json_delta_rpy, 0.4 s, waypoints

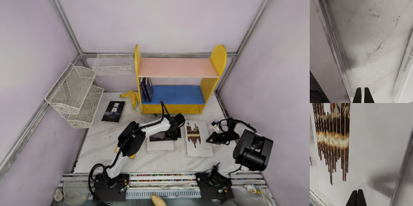R 223 -320 54, 13 57 -81, 5 -82 -57, 0. L 242 -95 45, -4 -27 -96, -6 -96 27, 0. Camera -117 50 893, 63 -1 -78, -1 -100 0

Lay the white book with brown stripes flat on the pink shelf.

{"right": {"position": {"x": 15.8, "y": -63.3, "z": -1.6}, "rotation": {"roll": -0.7, "pitch": -0.6, "yaw": 0.3}}, "left": {"position": {"x": 17.7, "y": -63.8, "z": 5.9}, "rotation": {"roll": -11.0, "pitch": 0.3, "yaw": 0.5}}}
